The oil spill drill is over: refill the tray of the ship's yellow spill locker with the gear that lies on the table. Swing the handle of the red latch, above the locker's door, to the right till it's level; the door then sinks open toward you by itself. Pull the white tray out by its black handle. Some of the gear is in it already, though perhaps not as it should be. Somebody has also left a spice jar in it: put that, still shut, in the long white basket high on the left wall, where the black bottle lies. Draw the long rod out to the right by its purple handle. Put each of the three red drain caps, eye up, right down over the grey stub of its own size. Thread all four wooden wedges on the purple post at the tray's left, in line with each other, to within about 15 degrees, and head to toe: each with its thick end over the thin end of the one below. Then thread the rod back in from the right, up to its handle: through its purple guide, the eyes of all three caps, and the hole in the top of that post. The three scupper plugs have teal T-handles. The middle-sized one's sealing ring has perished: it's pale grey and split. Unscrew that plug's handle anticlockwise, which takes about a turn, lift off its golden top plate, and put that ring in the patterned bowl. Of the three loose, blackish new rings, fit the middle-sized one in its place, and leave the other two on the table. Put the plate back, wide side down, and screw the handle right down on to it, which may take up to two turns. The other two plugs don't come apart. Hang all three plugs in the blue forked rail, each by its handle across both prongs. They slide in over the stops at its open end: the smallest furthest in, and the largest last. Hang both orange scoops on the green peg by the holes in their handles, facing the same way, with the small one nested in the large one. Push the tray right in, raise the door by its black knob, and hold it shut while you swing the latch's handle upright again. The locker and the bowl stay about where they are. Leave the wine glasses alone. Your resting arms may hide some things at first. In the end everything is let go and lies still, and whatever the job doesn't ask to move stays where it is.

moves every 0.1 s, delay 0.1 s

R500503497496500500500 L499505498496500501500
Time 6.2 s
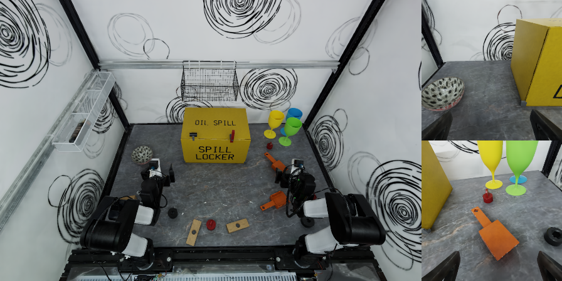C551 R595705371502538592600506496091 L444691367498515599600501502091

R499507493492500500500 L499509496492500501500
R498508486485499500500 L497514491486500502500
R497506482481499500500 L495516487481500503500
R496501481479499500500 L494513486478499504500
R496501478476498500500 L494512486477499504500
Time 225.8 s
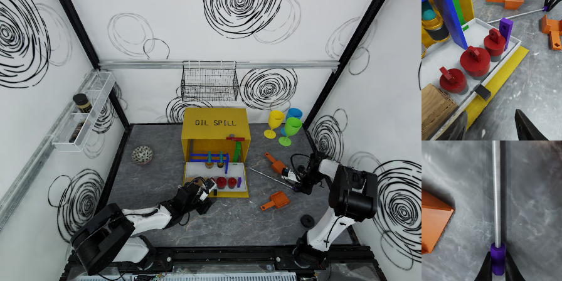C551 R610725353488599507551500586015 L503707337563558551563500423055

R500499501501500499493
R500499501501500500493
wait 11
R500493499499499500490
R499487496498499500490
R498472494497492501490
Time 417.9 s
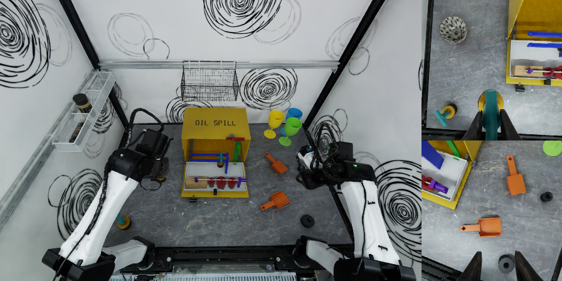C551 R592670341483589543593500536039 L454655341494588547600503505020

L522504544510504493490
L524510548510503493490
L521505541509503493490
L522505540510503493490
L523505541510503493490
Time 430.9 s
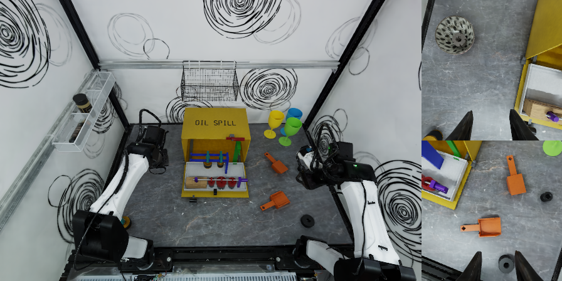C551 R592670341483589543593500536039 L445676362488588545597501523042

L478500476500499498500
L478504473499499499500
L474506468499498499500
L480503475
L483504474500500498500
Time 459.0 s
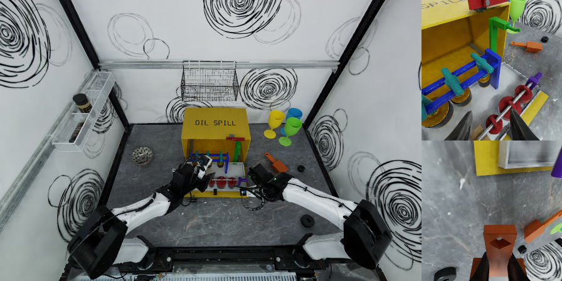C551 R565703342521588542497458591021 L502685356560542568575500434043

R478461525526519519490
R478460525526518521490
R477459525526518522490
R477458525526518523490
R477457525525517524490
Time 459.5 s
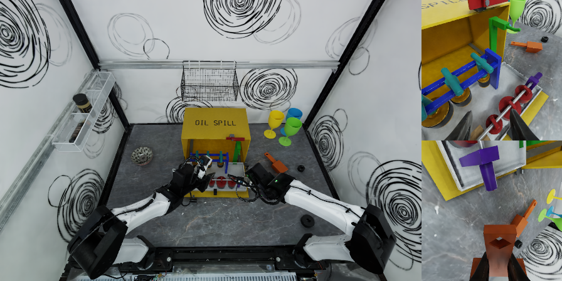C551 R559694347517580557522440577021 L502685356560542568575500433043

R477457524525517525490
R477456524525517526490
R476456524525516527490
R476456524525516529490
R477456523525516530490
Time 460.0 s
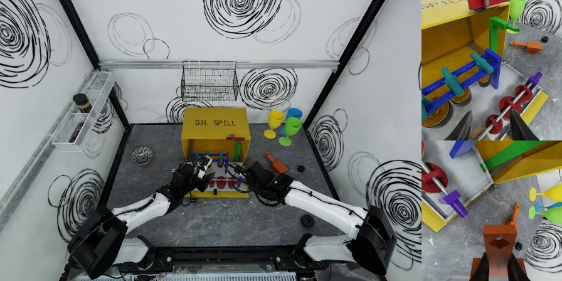C551 R554687353513571569546434559021 L502685356560542568575500433043

R477455523525516531490
R476456522525515532490
R476456522525515532490
R477458522525514533490
R478462521524514533490
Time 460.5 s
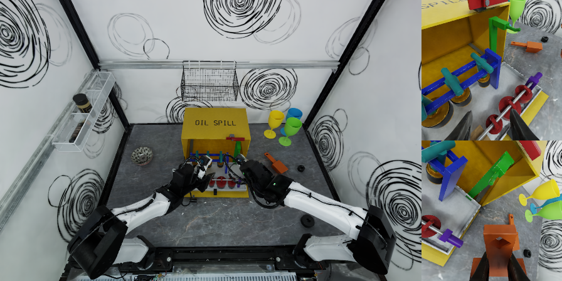C551 R548679358507559580571440538021 L502685356560542568575500433043

R479467521523513534490
R479474519521512533490
R480483518520512533490
R480486517520511534490
R481490515519510533490
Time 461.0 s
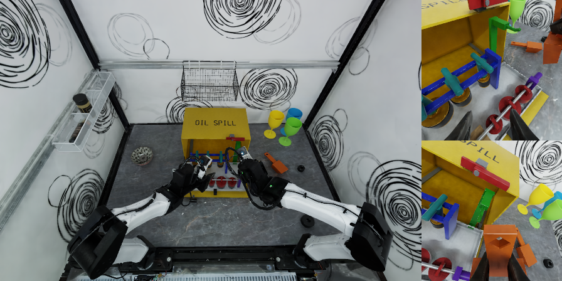C551 R542674364503545589590459518022 L502685356560542568575500433043

R482492514519510533490
R483495513518508531490
R484498511517507529490
R487501510515506527490
R487502509515506525490
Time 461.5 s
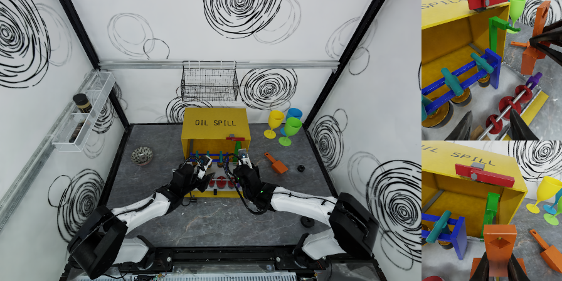C551 R538682367502535593598480506022 L502685356560542568575500433043

R490495507513505521490
R491494505511504518490
R493492503510503516490
R494496502509503514490
R495500501508502512490
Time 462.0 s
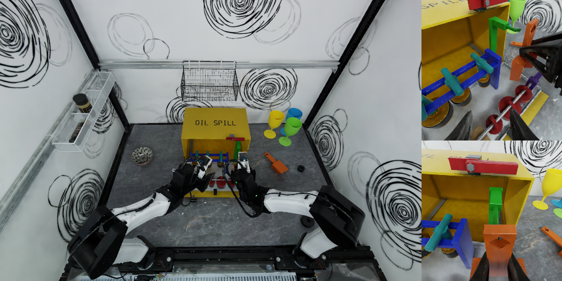C551 R536688369501530595600492501022 L502685356560542568575500433043

R495498500507502510490
R496495500506502509490
R496494500506502508490
R496495500505501508490
R497498499505501507490
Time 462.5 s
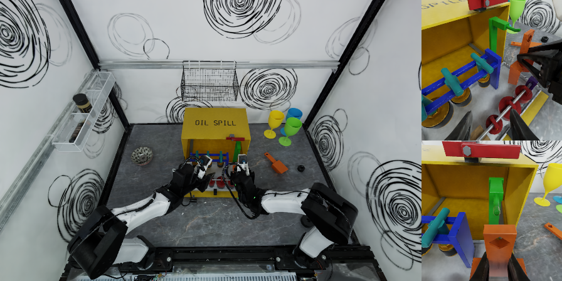C551 R536691369501530595600493500022 L502685356560542568575500433043

R497496499505501507490
R496494499505501507490
R496490500505501507490
R496489500505501508490
R496489500505501508490
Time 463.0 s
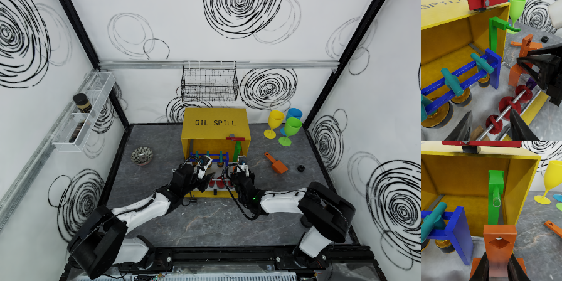C551 R536694369502531595600493500022 L502685356560542568575500433043

R496489500505501508490
R496490500505501507490
R497491500505501505490
R499494501503501503490
R500497501
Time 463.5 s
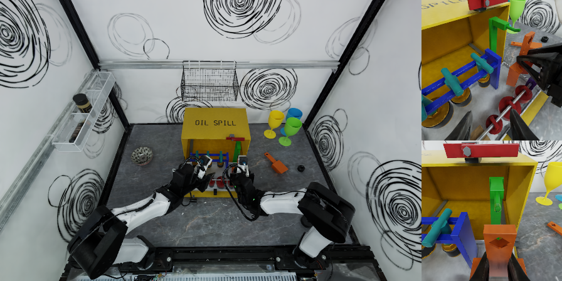C551 R535691369501527596600498500022 L502685356560542568575500433043

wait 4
R500500502
R500500503
R499498506
R498497508
R497497508
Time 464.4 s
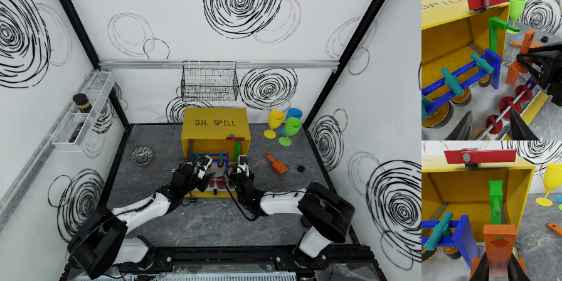C551 R535691369501526596600499499022 L502685356560542568575500433043

R497495509
R497494510
R497494509
R496496507
R496498505
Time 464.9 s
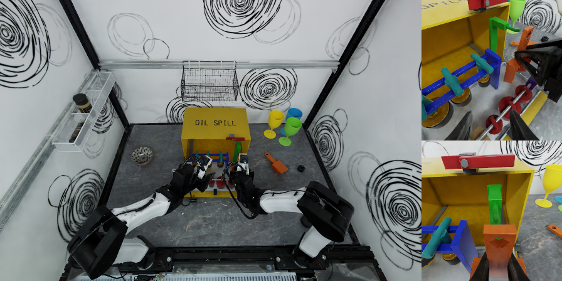C551 R535690371502526597600500498022 L502685356560542568575500433043

R496498504
R496498504
R496498504
R497498504
R498500502
hold
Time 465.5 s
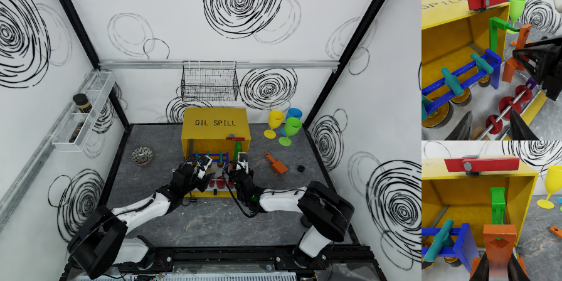C551 R534689372501526597600500499022 L502685356560542568575500433043

hold
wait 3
R501498501
R501498501
R502497502
R502496502
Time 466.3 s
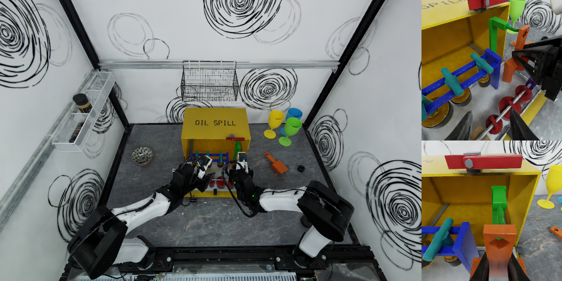C551 R534690372500527596600499500022 L502685356560542568575500433043

R502497501
R501497500
R501497500
R501497500
R501497500
R501497500
R501497500
R501497500
R500497500
R500497500
R500497500
R500497500
R500497500
hold
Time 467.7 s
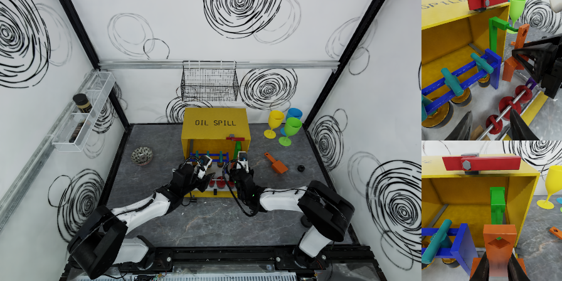C551 R535689373500527596600499500021 L502685356560542568575500433043

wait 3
R500500501
hold
R500501504
R499501506
R499501507
R498503508
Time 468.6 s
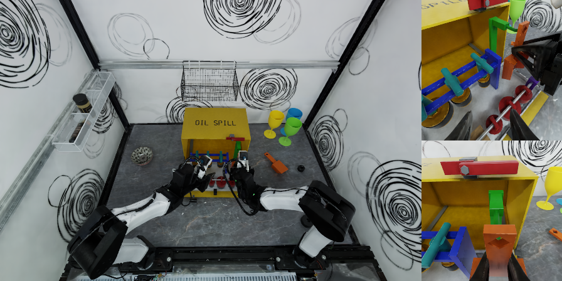C551 R535688373500527596600499500021 L502685356560542568575500433043

R499505508
R500506510
R500506509
R500505507
R500504505
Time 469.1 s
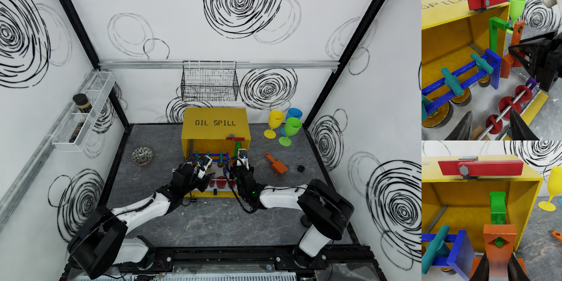C551 R535689375500527596600499501021 L502685356560542568575500433043

R500504504
R500504504
R500504503
R499502501
R499501500
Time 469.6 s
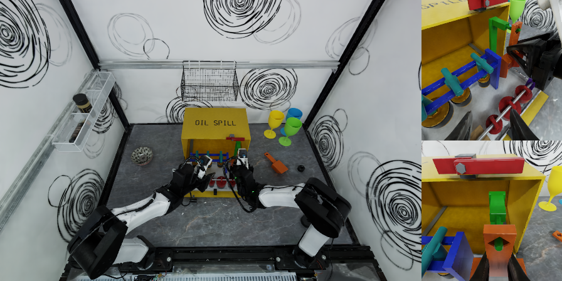C551 R535690377500527596600499500021 L502685356560542568575500433043

hold
hold
R500502499
R500502499
hold
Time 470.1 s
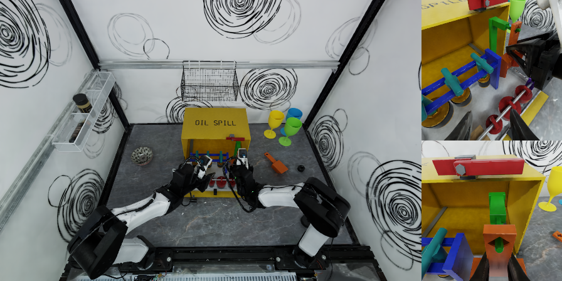C551 R535689377500526596600499500021 L502685356560542568575500433043

hold
R500501501
R500501502
R500502505
R499501508
R499502510
R499501511
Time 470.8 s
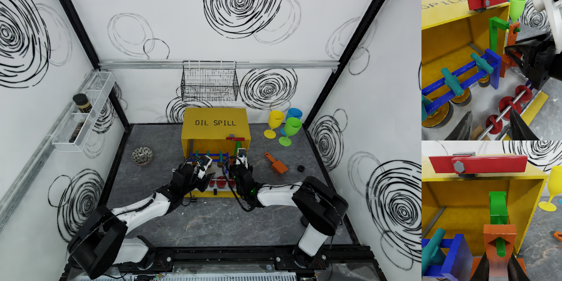C551 R535690378501527596600499499021 L502685356560542568575500433043

R499501509
R498500507
R498500504
R498500503
R498500502
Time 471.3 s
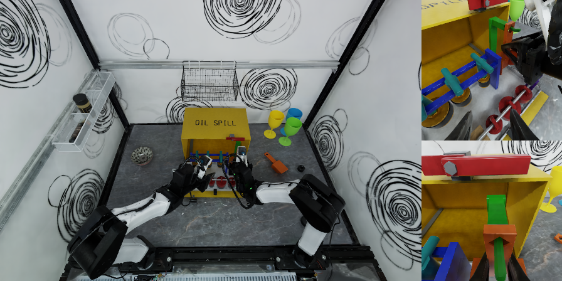C551 R535691381502527596600499498021 L502685356560542568575500433043

R498500502
R498500502500498501523
R498500501500498501523
R499500501500499501517
hold
hold
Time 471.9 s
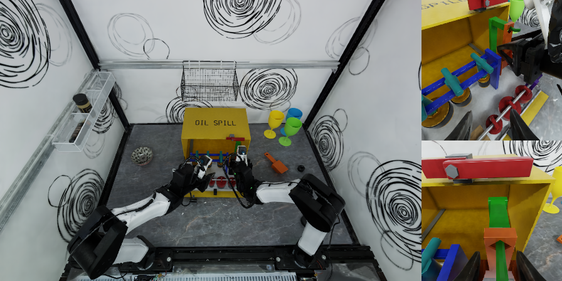C551 R535690381501526596600500499043 L502685356560542568575500433043

hold
R501501496
R501500492
R503499483499501499500
R505497474499502498500
R508495462499503498500
R508491455499504498500
R508498457495498498500
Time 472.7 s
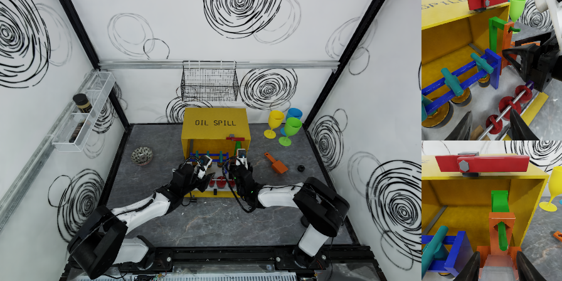C551 R534689375500527596600498501044 L502685356560542568575500433043

R509506461490492496500
R523518477485488494508
R532527489481484493508
R528526495484487494500
R527528496483486493507
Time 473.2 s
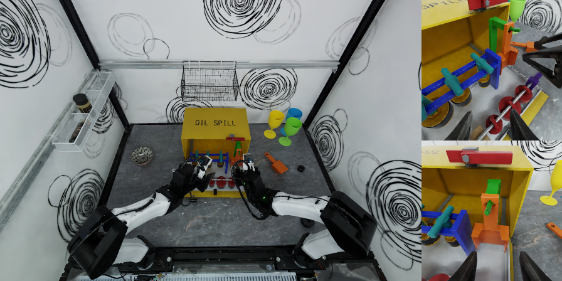C551 R538688367491535593599497510051 L502685356560542568575500433043

R524528494483484493507
R527527495483483494500
R533527496483485494507
R530528493482483494507
R528527492483483494500
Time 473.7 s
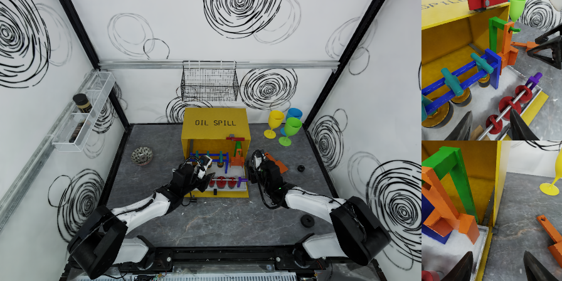C551 R555696371484553583597494522062 L502685356560542568575500433043

R527523493483483495506
R526519496484482496506
R525518499484483496500
R526522498483484496505
R526524496482485496505
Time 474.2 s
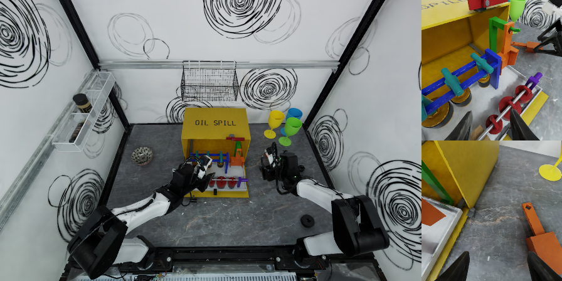C551 R572703375479568570594493534070 L502685356560542568575500433043

R522521494484486497500
R522519495485487498500
R522519495485487498500
R514515494487490499500
R512514493488490499500
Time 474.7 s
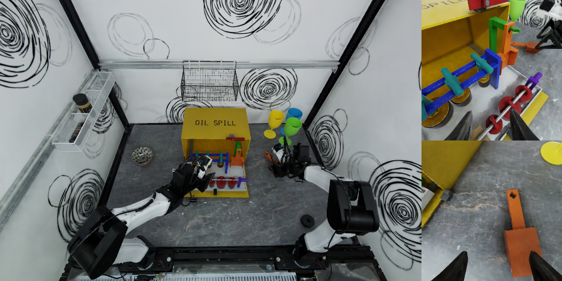C551 R586709379477579557590494544073 L502685356560542568575500433043

R510513491488491500500
R508512492489492500500
R509512492490494501500
R506511491491494501500
R504509492491494501500
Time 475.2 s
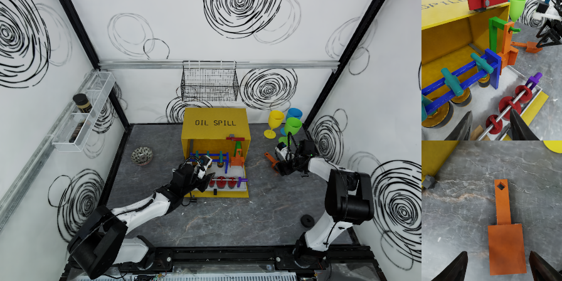C551 R592712381476584549587495550073 L502685356560542568575500433043

R503508492492495502500
R501506492493496502500
R500506492494497502500
R499505494495498502500
R499505495495498503500
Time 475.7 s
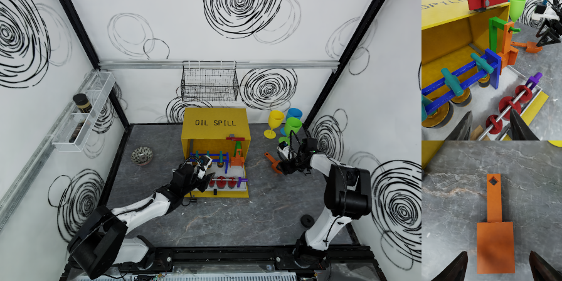C551 R596713383476586545585496553073 L502685356560542568575500433043

R498504494495499503500
R496504492495499503500
R494504490495499503500
R494504490496498503500
R494504491496499503500
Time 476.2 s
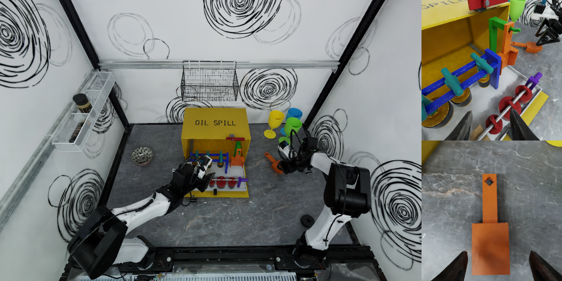C551 R597713384476586545585496553073 L502685356560542568575500433043

R494504491496499503500
R495504491496499503500
R496503493497499502500
R497502495
R499502497
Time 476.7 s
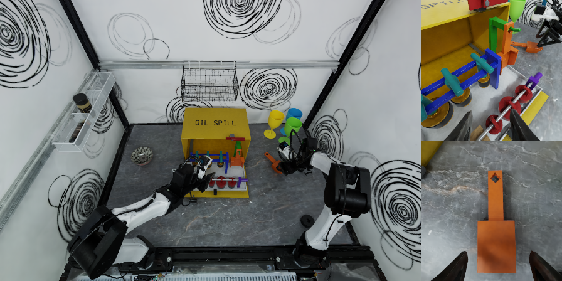C551 R596714383474587542584499554073 L502685356560542568575500433043

R499501499
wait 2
R499504502
R499507505501500499500
R497513509
R497516512503501499500
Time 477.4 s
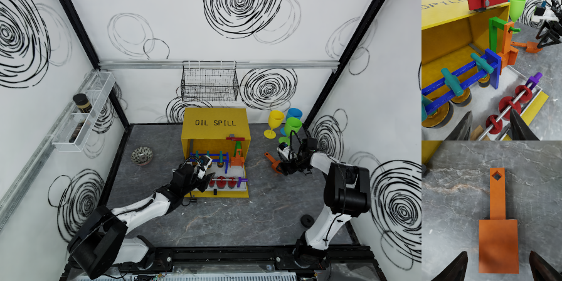C551 R596715382473587541584500554073 L502685356560542568575500433043

R498515513503501499500
R497513511503501499500
R496511509
R496510508
R496510506
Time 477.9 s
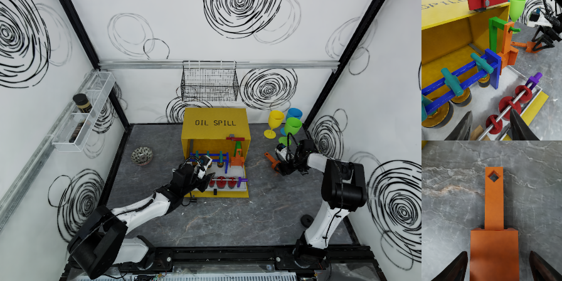C551 R595720385473586542584499555073 L502685356560542568575500433043

R497509504
R497509502499502499500
R497510501
R497508501
R499506501
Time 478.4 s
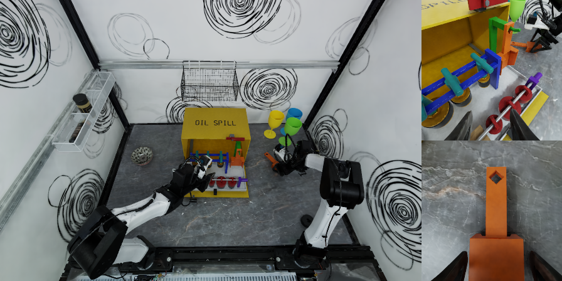C551 R594723386473586542583499555073 L502685356560542568575500433043

R500504501
R500504501
R500504500
R500504500
R500504500
R501503500
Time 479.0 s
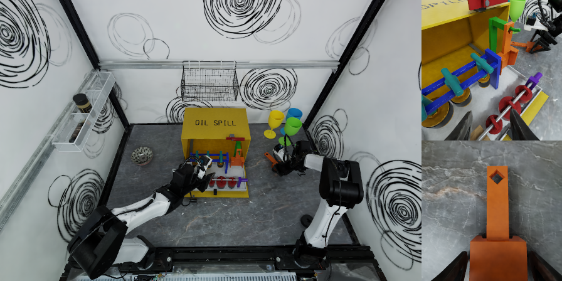C551 R594724386474587542584499554073 L502685356560542568575500433043

hold
hold
hold
hold
R500500500499499501467
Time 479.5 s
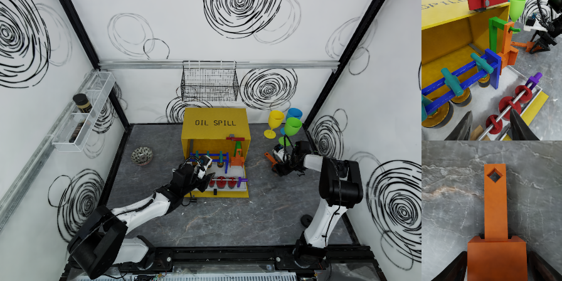C551 R594724386475587543585498553073 L502685356560542568575500433043

R500500500499499501467
R500499500499499501483
R500499500499499500489
R500499500499500500489
R500499500499500501489
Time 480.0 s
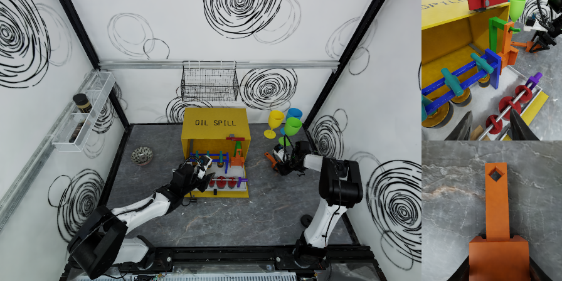C551 R594724386475587542585499553052 L502685356560542568575500433043

hold
hold
hold
hold
hold
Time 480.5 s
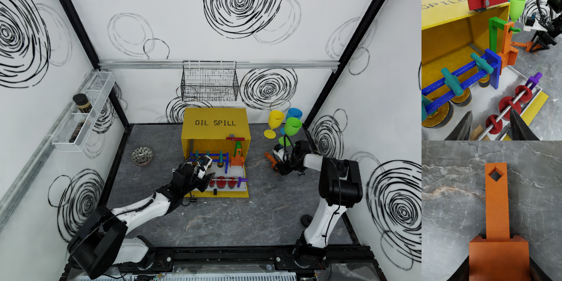C551 R594724386475587541585499553052 L502685356560542568575500433043

R498493499 L499498495496501498500
R498488498499500501490 L497498490493501497500
R491475498503504504490 L494493483487502494500
R485462499508508507490 L493490477482502491500
R485459501510508508490 L494492480482502492500
R475455496513510512490 L495486480480502489500
